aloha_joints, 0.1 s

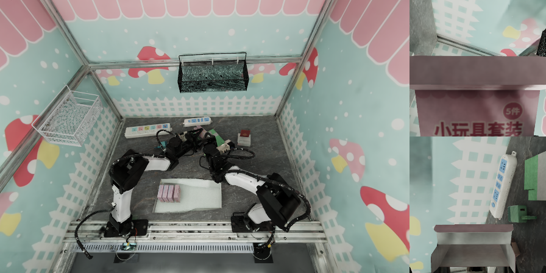R joints 40 80 39 21 32 92, 366 -115 187, 95 10 -29, -27 -18 -95, 92. L joints -39 120 62 57 12 -108, 424 -78 166, 64 -77 -1, 25 19 95, 65. Camera -152 -93 922, 60 0 -80, -3 -100 -2
[-0.684, 2.087, 1.075, 1.000, 0.207, -1.890, 0.70, 0.699, 1.390, 0.686, 0.360, 0.567, 1.612, 0.99]

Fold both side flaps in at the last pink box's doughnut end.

[-0.684, 2.087, 1.075, 1.000, 0.207, -1.890, 0.65, 0.694, 1.432, 0.722, 0.354, 0.564, 1.603, 1.00]
